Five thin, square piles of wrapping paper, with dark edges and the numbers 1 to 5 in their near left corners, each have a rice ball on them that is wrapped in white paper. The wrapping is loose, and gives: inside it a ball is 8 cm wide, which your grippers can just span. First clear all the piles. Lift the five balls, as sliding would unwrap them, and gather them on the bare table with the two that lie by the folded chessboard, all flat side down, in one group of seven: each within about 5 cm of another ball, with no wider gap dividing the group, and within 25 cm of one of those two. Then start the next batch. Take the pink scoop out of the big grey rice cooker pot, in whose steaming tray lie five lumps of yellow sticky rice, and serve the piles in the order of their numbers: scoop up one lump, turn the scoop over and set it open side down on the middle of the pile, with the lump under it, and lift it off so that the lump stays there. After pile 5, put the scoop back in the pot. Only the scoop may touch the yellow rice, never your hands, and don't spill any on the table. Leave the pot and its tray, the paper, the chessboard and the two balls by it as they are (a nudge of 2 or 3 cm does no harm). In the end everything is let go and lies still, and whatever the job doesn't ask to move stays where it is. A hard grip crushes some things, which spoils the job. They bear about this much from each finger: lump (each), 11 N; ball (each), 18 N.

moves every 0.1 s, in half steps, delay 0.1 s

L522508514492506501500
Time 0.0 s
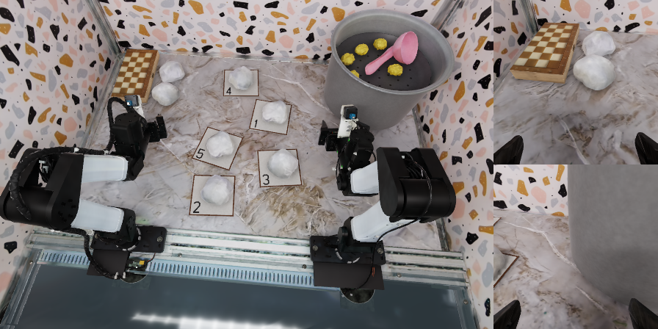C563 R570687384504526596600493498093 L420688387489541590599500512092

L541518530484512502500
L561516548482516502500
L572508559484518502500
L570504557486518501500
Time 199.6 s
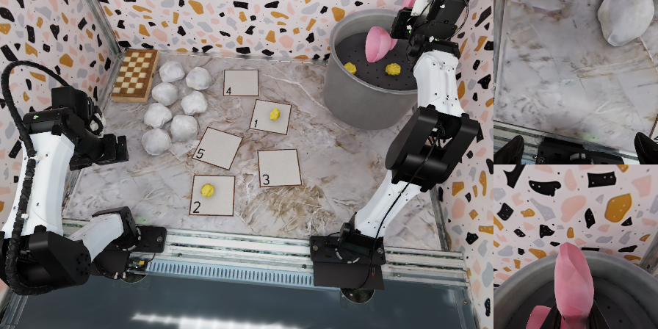C563 R605629431508530595600503491023 L408672342495597523598500520091

R498514504504496498490
R497524508510492497490
R501556508506492499490
R502588504498494500490
R504576502494496503490
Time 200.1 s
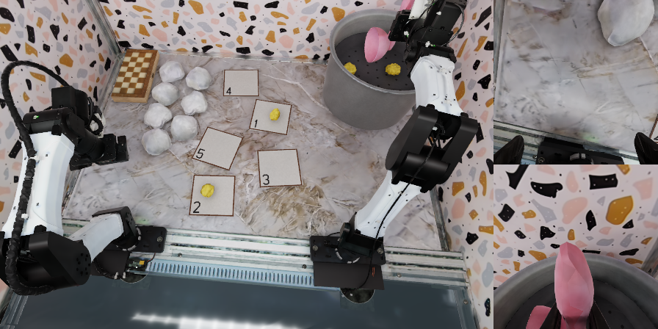C563 R605632431507526596600503492023 L408672342495597523598500520091

R502568500494496503490
R500560500494496503490
R490556499494498503490
R482548498492502503490
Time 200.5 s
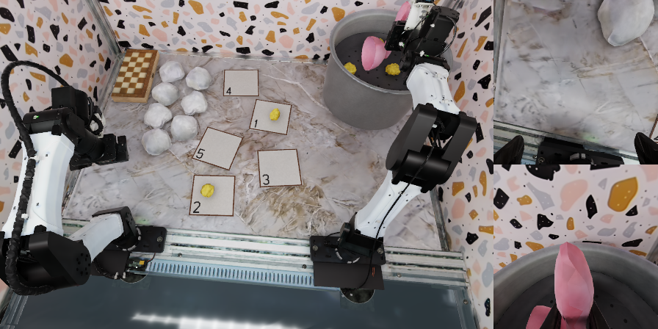C563 R605639431506527596600503493023 L408672342495597523598500520091

R460534498494502501490
R443524496
R425520494
R423516492496500502490
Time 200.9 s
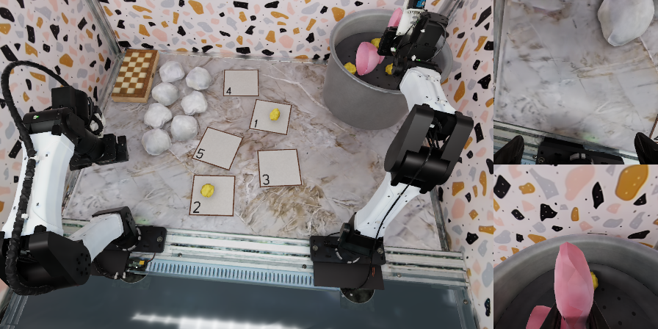C563 R600642430506529596600503493023 L408672342495597523598500520091

R433520491493498509490
R437524490490496517490
R457532492487494528490
R467540495484492536490
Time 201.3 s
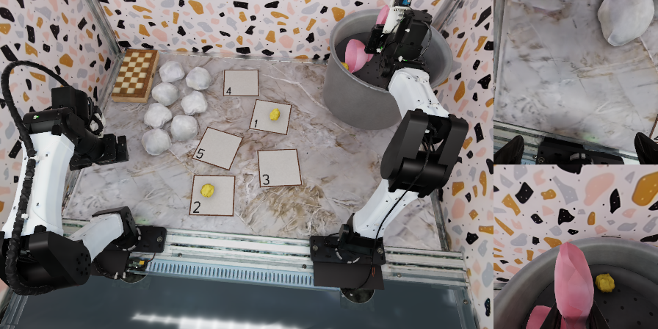C563 R592639430507527596600504492023 L408672342495597523598500520091

R480550500480490540490
R486550503478488544490
R491556507479486548490
R495568511477484549490
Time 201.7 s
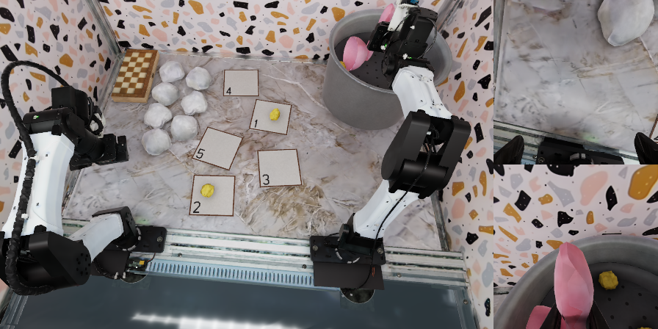C563 R593637429504528596598516491023 L408672342495597523598500520091

R497582512475484549490
R499588512473484549490
R497588510473484549490
R499588508473484551490
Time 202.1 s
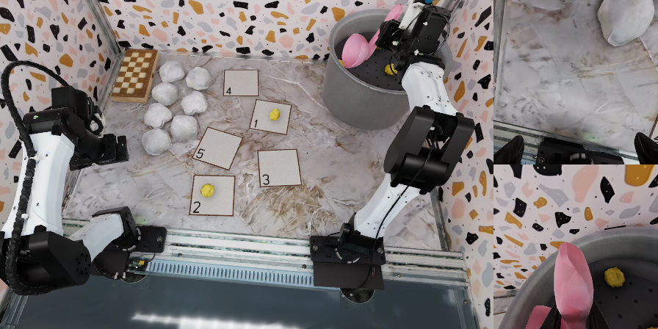C563 R597639430497531595594533493023 L408672342495597523598500520091

R497586508473484551490
R497586508473484553490
R501576510476486557490
R505566510480486560490
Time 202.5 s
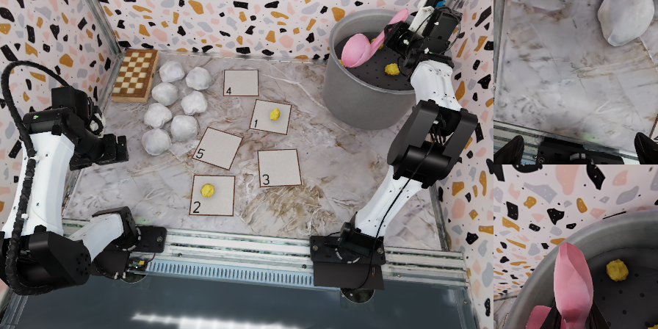C563 R601643432488533594587550493023 L408672342495597523598500520091

R510550503482490564490
R518538498485494568490
R527520493487500568490
R533506493487502566490
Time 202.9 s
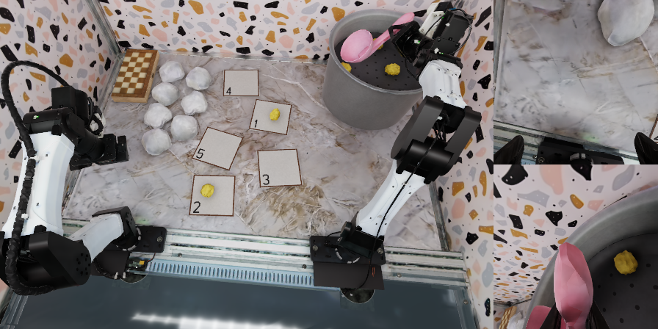C563 R604644432479531593570571493023 L408672342495597523598500520091

R538492496491502553490
R540482502496502541490
R524506504493500529490
R511532505490498521490
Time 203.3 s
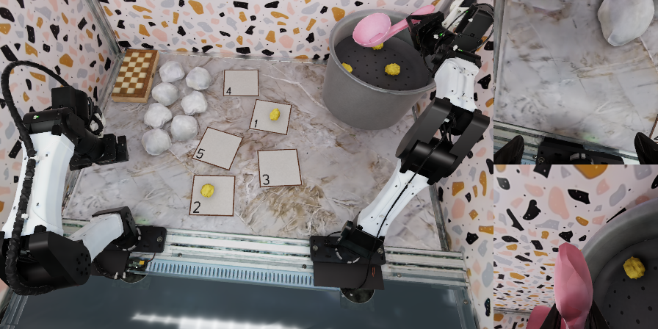C563 R612633430477523595554584493023 L408672342495597523598500520091

R499554508486496518490
R499558508485494514490
R499560508487496511490
R499560508487496511490
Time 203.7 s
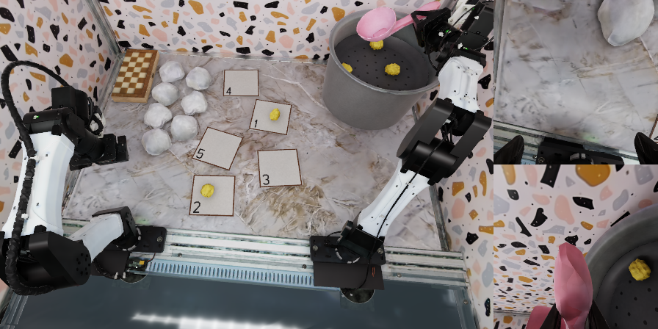C563 R612632430476521595551586493023 L408672342495597523598500520091

R501552508487496509490
R500540504491498507490
R500522500494498503490
hold
